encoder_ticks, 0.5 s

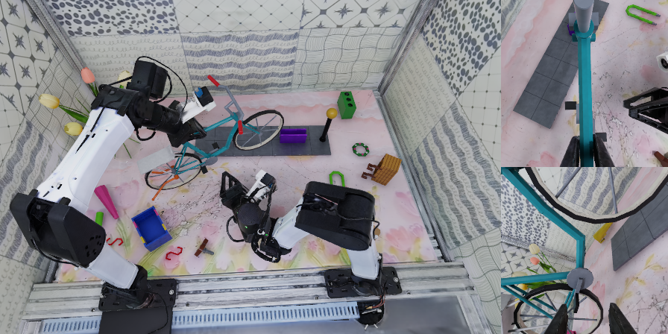R joints 66 114 38 73 48 69, 282 48 134, 94 34 -6, 8 -38 -92, 32. L joints -19 93 95 -62 26 43, 351 114 264, 27 -57 -78, -92 -39 -4, 10. Camera -117 2 858, 51 -2 -86, -5 -100 -1
2801,3340,2484,2874,2590,2833,32,1828,3104,3129,1347,2340,2532,10

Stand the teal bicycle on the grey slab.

2743,3395,2507,2965,2509,2816,31,1828,3104,3129,1348,2340,2532,0
